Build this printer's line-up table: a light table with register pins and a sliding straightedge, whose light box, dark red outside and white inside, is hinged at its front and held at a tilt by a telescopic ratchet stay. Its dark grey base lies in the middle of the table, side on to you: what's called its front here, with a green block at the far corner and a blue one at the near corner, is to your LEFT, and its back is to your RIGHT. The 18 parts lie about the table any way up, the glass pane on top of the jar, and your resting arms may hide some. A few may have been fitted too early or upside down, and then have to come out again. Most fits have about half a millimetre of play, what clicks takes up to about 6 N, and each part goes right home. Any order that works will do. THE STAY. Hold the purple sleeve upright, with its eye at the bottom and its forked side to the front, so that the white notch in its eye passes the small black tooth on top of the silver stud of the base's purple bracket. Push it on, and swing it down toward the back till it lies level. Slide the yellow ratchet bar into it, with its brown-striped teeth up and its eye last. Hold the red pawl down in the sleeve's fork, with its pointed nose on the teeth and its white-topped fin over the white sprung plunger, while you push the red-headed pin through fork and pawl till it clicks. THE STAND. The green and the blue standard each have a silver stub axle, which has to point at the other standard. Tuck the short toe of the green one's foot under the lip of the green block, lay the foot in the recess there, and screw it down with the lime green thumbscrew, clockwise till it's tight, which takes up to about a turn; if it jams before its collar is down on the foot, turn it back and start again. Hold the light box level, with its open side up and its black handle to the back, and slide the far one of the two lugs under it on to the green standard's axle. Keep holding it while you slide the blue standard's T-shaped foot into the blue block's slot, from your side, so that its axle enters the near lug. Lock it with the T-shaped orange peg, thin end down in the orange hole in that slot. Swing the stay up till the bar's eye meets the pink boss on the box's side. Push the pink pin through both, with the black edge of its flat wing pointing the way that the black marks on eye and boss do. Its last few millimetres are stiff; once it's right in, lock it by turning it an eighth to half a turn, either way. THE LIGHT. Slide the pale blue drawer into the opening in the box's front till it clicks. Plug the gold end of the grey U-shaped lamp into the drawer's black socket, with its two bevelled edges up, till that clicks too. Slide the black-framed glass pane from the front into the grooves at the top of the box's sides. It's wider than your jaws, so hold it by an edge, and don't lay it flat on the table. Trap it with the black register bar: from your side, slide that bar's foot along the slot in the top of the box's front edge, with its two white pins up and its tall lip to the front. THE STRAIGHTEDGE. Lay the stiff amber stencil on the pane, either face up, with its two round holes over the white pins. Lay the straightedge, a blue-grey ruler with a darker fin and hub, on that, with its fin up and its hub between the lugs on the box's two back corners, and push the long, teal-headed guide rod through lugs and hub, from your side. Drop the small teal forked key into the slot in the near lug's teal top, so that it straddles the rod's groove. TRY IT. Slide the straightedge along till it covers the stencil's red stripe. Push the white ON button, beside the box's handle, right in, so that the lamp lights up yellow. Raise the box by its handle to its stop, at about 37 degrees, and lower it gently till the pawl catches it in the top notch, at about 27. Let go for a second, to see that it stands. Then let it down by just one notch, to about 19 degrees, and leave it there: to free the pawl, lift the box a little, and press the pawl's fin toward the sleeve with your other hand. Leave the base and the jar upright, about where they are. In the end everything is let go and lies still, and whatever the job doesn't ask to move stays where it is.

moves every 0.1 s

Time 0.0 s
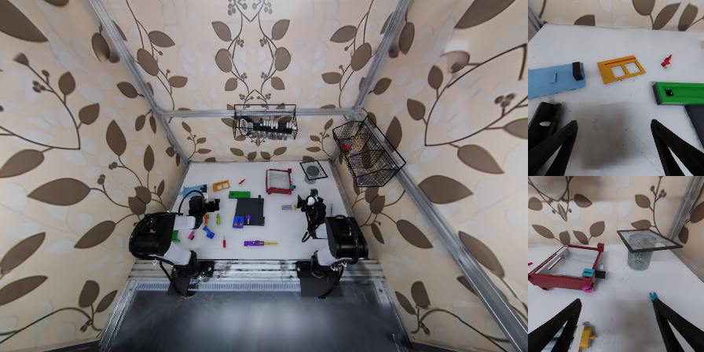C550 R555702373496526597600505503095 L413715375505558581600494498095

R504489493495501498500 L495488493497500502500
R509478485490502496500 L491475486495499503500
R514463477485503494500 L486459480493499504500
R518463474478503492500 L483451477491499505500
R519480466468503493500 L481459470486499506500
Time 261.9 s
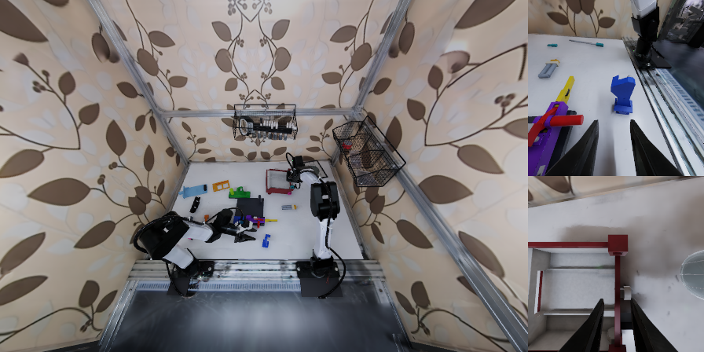C550 R537712411487586549599516498034 L484712317591540490492492401040

L512506491507507488500
L512506491507507488500
L512506491506507488500
L511507491506507488500
L508500494506505490500
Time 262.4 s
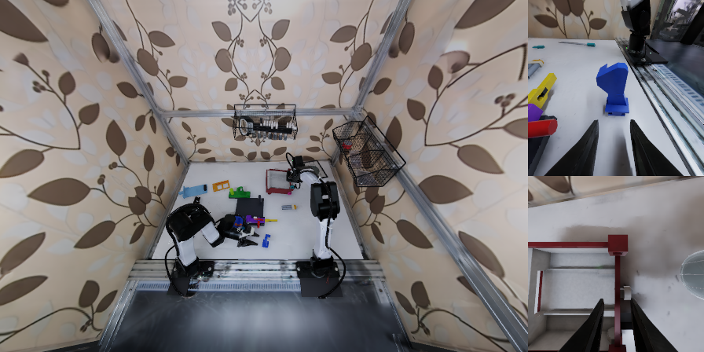C550 R537712411487586549599516498034 L487719313593534485486494401040

L506493497506504491500
L504489499505503492500
L503492499503503494500
L502496498502503496500
L501498498501502497500
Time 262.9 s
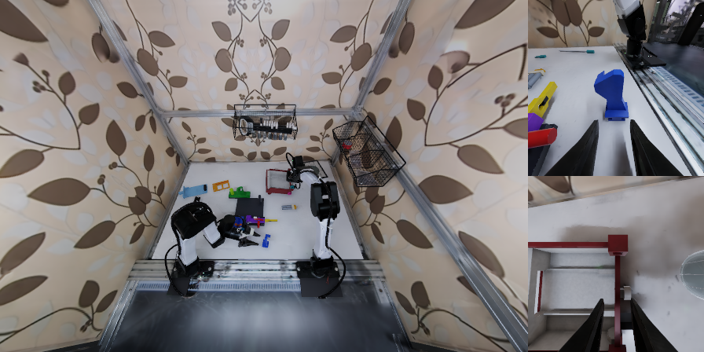C550 R537712411487586549599516498034 L488717313594529484484499401040

L501499498501502498500
hold
hold
hold
hold
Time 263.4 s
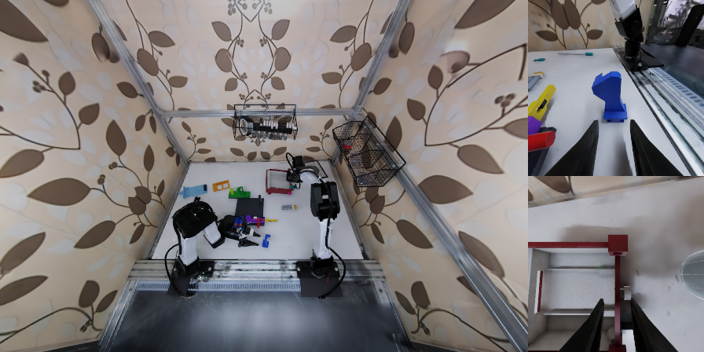C550 R537712411487586549599516498034 L488717313594528483482500402040

hold
L508501498501500499516
L515502496501500499516
L515502497501500499508
L515500502
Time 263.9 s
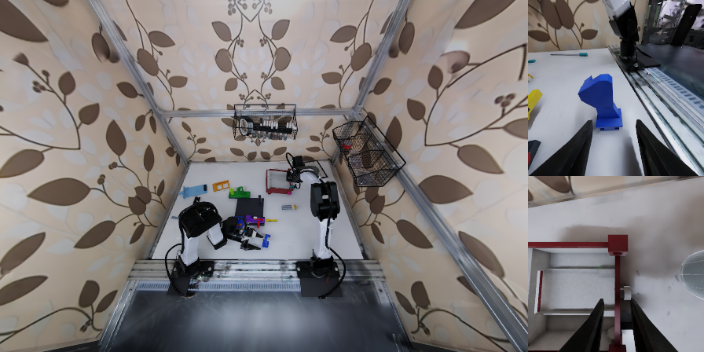C550 R537712411487586549599516498034 L492718310594527479479500402056

L513500505501496499500
L513501504501496500500
L509501504501496500500
L508501505501496500500
L509502506500496500500
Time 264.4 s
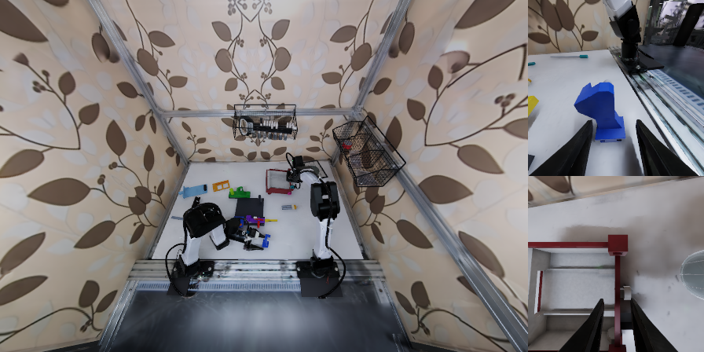C550 R537712411487586549599516498034 L495719309594527480479501402056

L510502504500497501500
L511502504500497500500
L508501504500497500500
L505502505500497501500
L503501505500497501500
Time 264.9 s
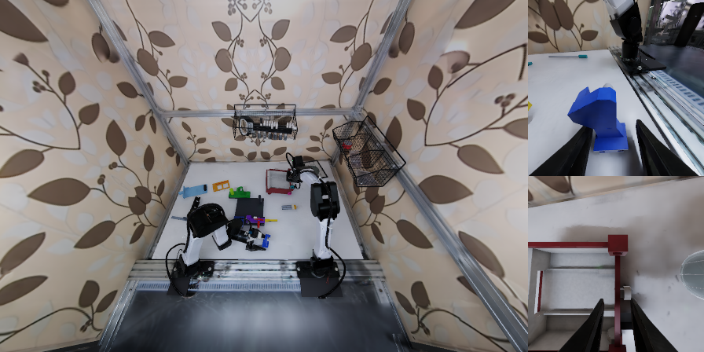C550 R537712411487586549599516498034 L498719309594526480479501402056

L502500505501497501500
L502500504501497501500
L501501504500497501500
L501500503
L501500503
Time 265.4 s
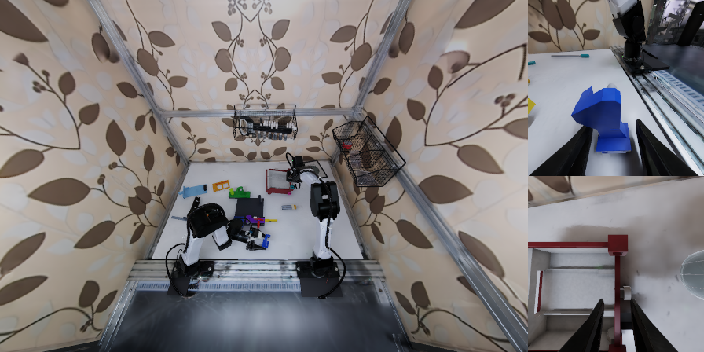C550 R537712411487586549599516498034 L499719310595527482481501402056

hold
hold
hold
hold
hold
L500499499500500500460
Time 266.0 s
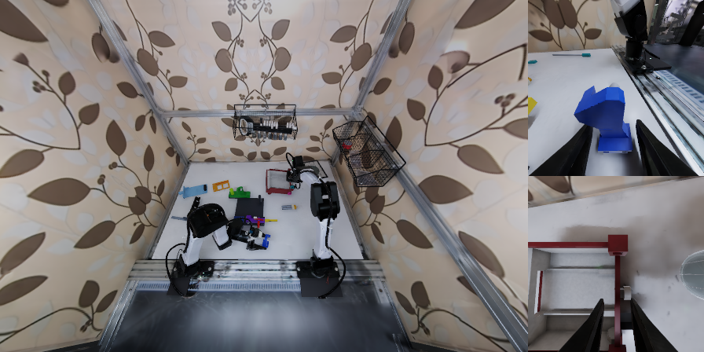C550 R537712411487586549599516498034 L499720310595527483482501402046

L500499499500500500460
L500499500501500499464
L500499500501500499470
L500499500501500499470
L500499500501500499470
L499499500
L499499500
hold
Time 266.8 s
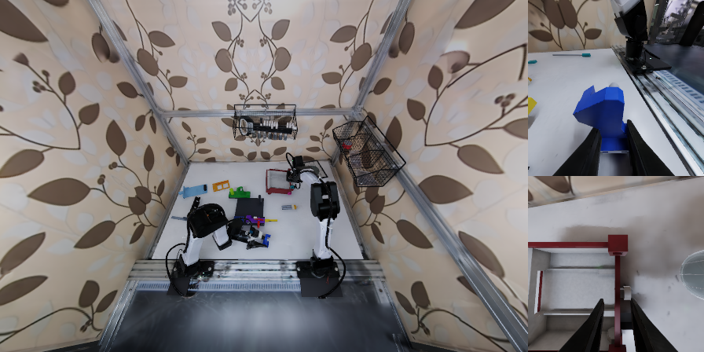C550 R537712411487586549599516498034 L499720310595527483482501402031

hold
hold
hold
hold
hold
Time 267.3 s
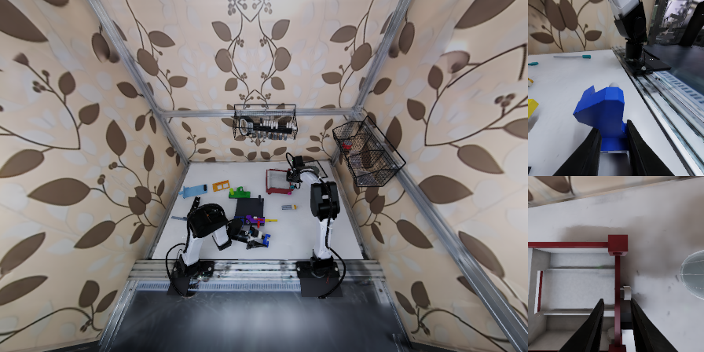C550 R537712411487586549599516498034 L499719310595526483482502402031

hold
R499507504
R499513508
R499513508
R498518510
R498519511
R498517512
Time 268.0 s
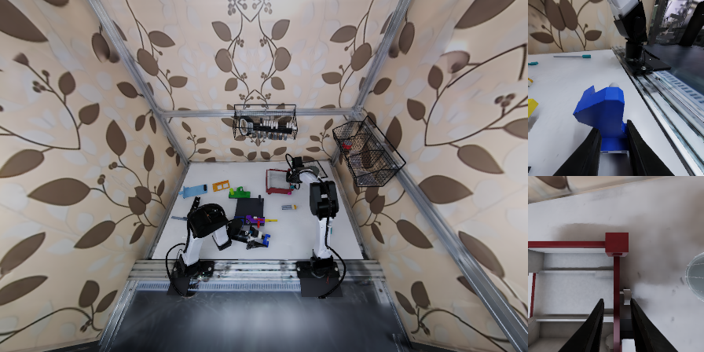C550 R537715412487586549599516498034 L499719310595527483482501402031

R498512511
R498510511
R498510512
R498512512
R498515512
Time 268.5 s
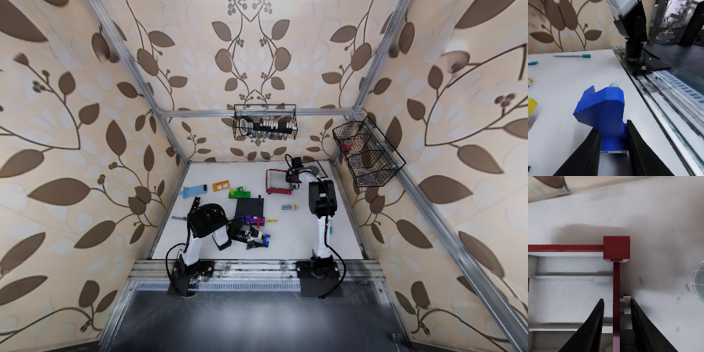C550 R536718414487586549599516498034 L499719310595527483482501402031

R499513509
R499510508
R499507507
R499506507
R499507507
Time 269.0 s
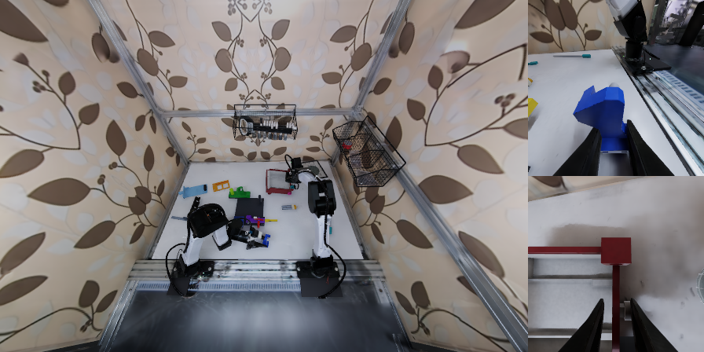C550 R536719416487586549599516498034 L499719310595527483482501402031

R499506505
R500505502
hold
hold
hold
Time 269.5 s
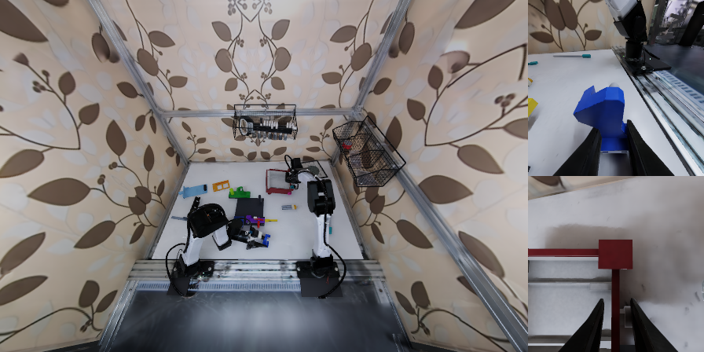C550 R536721416487586549599516498034 L499719310595527483482501402031

R500500500500501499466
R500500500500501499466
R500500500500500499487
R500500499500500499493
R500500500500500499493
R500500500500500499493
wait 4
R500487500 L500488500
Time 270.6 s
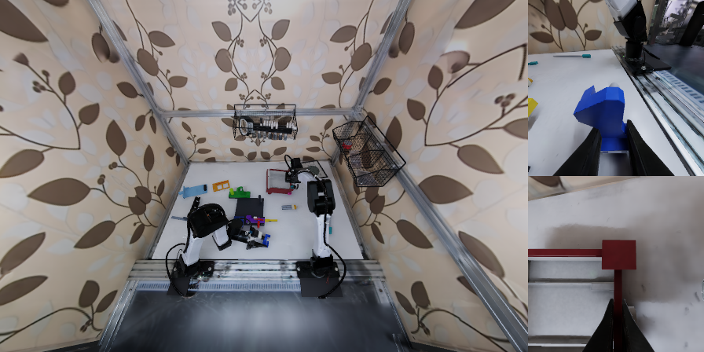C550 R536720417487586550599516498008 L499719310595527483482501402031

R500474500 L500476500
R500460499 L497467501496495504490
R498449499 L494462504492490508490
R496440500502499503493 L485480507484480517490
R495432499503498504493 L478500508476472526490
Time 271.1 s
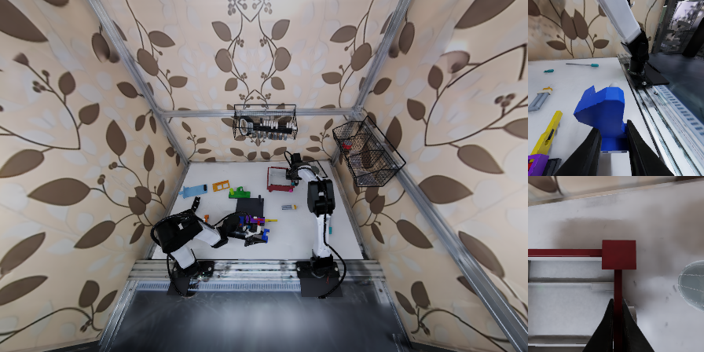C550 R538712417493588547599511495008 L497704312595529491492497400031

R496426497504499505493 L472518509472464531490
R498424495504500505493 L467525512471459534490
R507429489503506506493 L463527515475454533490
R517433486502512507493 L460525518479450532490
R511442475501515505493 L459517522486446528490
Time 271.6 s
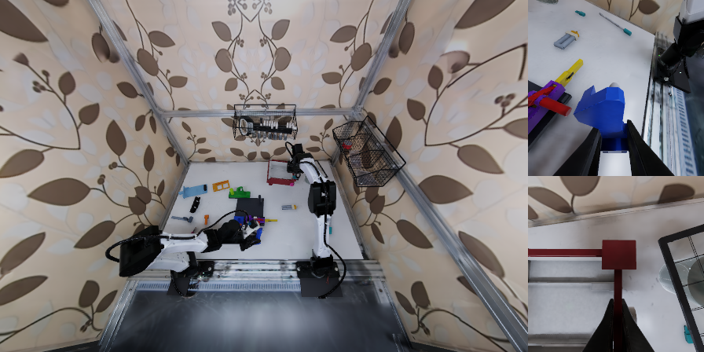C550 R539697417494589546599511490008 L488709313577562518541476412031

R502447467501515503493 L457511525493444526490
R486450462502510501493 L454507527501443521490
R472453460502506499493 L452503528509444518490
R460458460502501498493 L452500528516448512490
R458463461501499497493 L454497528521451509490
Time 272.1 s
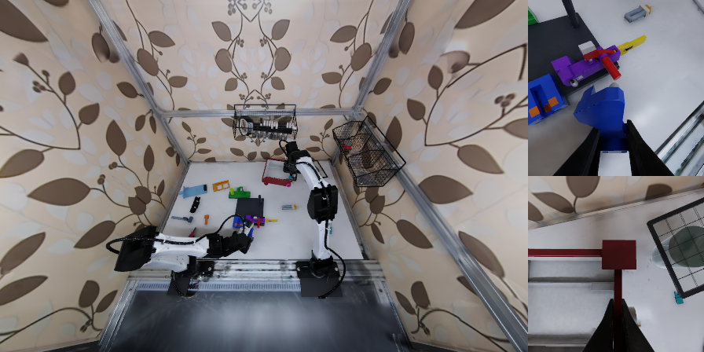C550 R531686405503590544598505482008 L475714317538576553586493449031

R464464462502499497493 L456492527527456504490
R469462463503500496493 L460487526532460500490
R471456465506501496493 L462482525536467495490
R469452465507500497493 L463480524539471492490
R468451466509500497493 L466480521539478490490
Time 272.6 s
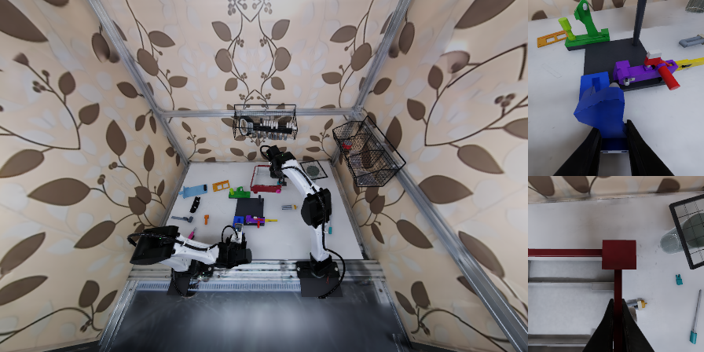C550 R515681392511590543599494488008 L462716323509554583599507485031

R470452466509500497493 L471480517537483489490
R472456464509500498493 L482478513529489490490
R473460463509500499493 L492476509520493491490
R475470462508500501493 L498478506514496493490
R475477462507500503493 L498482504511497496490
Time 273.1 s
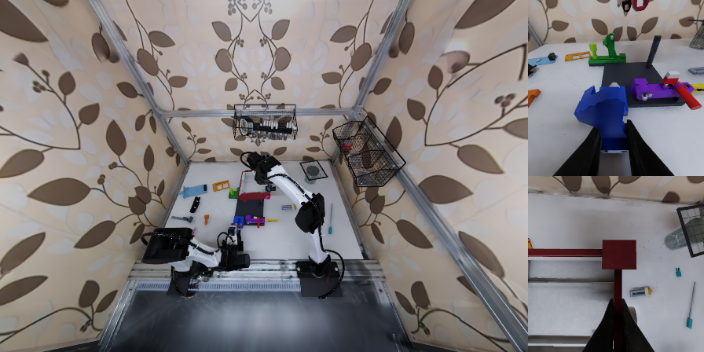C550 R498675379514586548599487495008 L458714326504535594600501496031

R480490463505501507493 L496485503509497498490
R484504464502502509493 L495487502508498500490
R488513471501502511493 L495490502506498501490
R486515478502502513493 L497492501504499501490
R486513486503502514493 L497495501
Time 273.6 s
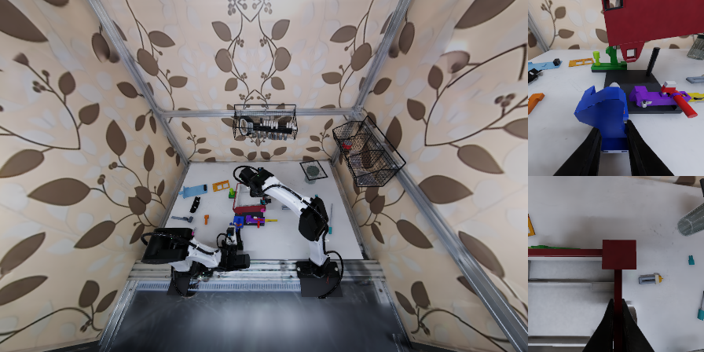C550 R493685366513588546599487498008 L457712327503528596600499498031

R487509492504502514493 L499497500
R489506497504502513493
R491504499505502512493
R493503500505501511493
R494503500504501510493
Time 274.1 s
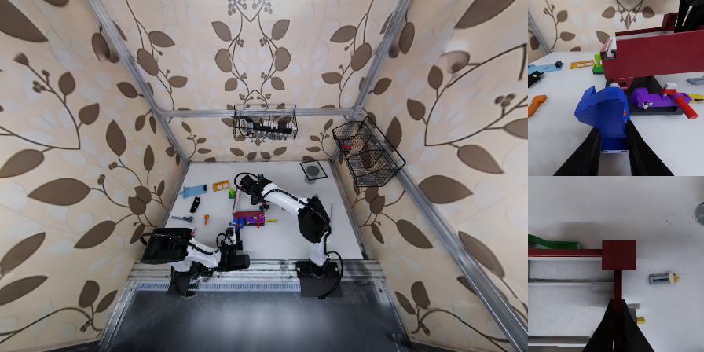C550 R491695365510588546600491496008 L457711327502527596600500498031

R494496499504501510493
R495495499502501508493
R497494497501500507493
R498494496500500506493
R498494496500500506493
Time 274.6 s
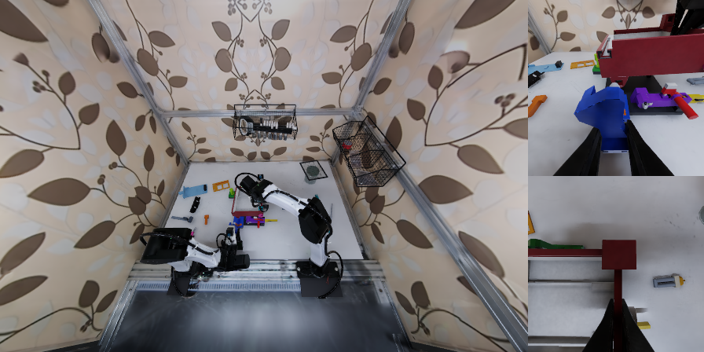C550 R490695366507587549600494496008 L457711327502527596600500498031

R499494495500500506493
R499494495500500505493
R499494497500500504493
R499494499
R500494501
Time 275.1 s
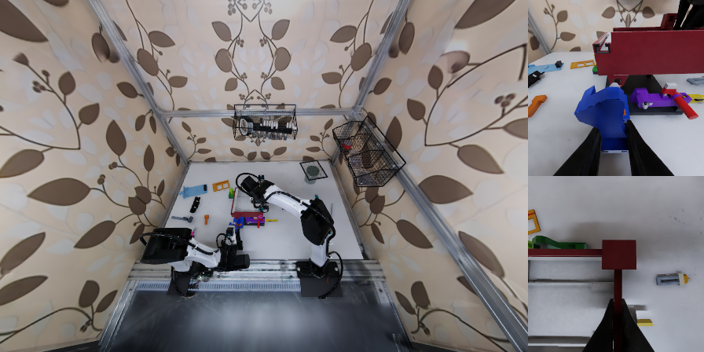C550 R490695364503588548600499496008 L457711327502527596600500498031

R501495502
R501496502
R501498502
R501499502
R501499502
R501499502
R501499502
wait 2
R499501501501500498493
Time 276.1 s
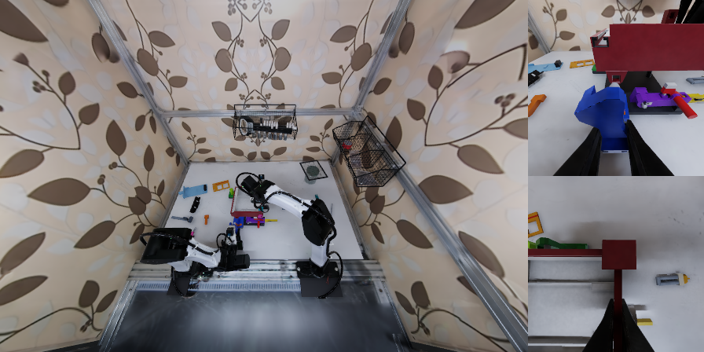C550 R490694364502587548600499496008 L457711327502528596600500498031

R498502501501500496493
R499502504500500497493
R498502506
R497503505
R497504504
